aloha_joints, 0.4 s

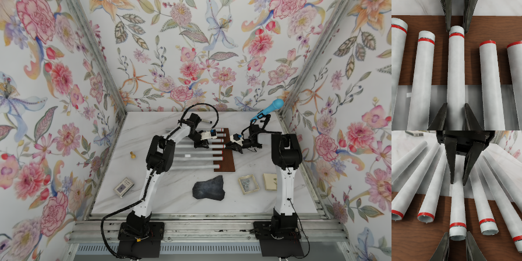R joints 2 136 86 -24 -68 -81, 449 -132 26, 7 93 -35, 99 -2 14, 20. L joints -25 142 118 -48 36 60, 452 -11 29, -2 -63 -78, -100 2 2, 21. Camera -133 63 887, 63 0 -77, -1 -100 0
[-0.429, 2.486, 2.060, -0.838, 0.630, 1.047, 0.22, 0.034, 2.367, 1.506, -0.414, -1.187, -1.412, 0.21]

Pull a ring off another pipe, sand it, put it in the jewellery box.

[-0.421, 2.478, 2.034, -0.822, 0.631, 1.046, 0.00, -0.015, 2.380, 1.561, -0.585, -1.201, -1.552, 0.00]
